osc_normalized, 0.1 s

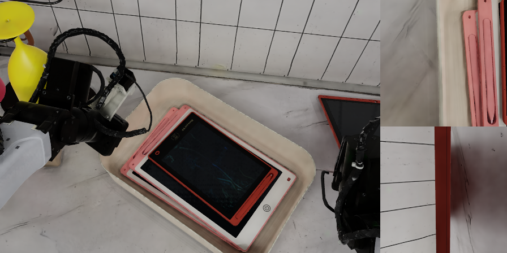R 553 -243 98, 85 -22 -48, -49 -1 -87, 5. L 541 207 76, 49 -29 -82, -49 -87 1, 3. Camera 160 24 766, 50 6 -86, 13 -99 1

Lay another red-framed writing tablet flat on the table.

[-0.002, 0.003, 0.001, 0.000, 0.000, 0.000, 1.00, 0.000, 0.000, 0.000, 0.000, 0.000, 0.000, 1.00]
